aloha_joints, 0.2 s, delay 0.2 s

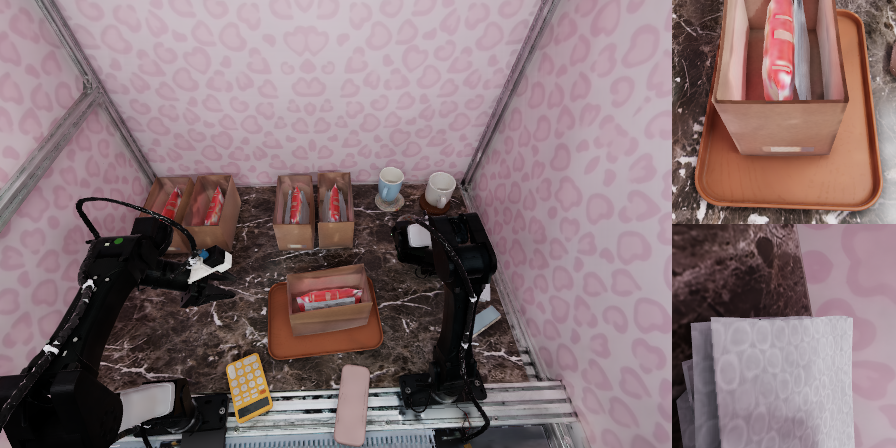R joints 3 118 62 -43 62 23, 319 -436 40, -2 -88 -47, -22 -46 86, 53. L joints 0 72 65 -76 52 84, 208 170 232, 4 -78 -62, -100 -5 0, 40. Camera -137 -26 881, 61 -7 -79, -10 -100 1
[-0.003, 1.263, 1.126, -1.333, 0.904, 1.463, 0.42, 0.058, 2.060, 1.089, -0.745, 1.077, 0.398, 0.56]

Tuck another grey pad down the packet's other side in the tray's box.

[-0.003, 1.263, 1.126, -1.333, 0.904, 1.463, 0.43, 0.037, 1.955, 1.071, -0.824, 1.097, 0.339, 0.53]
